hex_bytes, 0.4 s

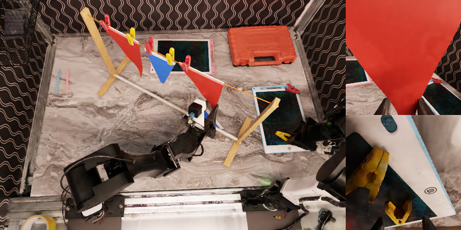R 434 826 237, -32 94 14, -47 -3 -88, 42. L 119 678 297, 51 -2 86, 82 -28 -49, 32. Camera 866, -1 93 37, 100 1 0

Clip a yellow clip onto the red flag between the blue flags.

82580887180C8008018A2800800800800800800B87
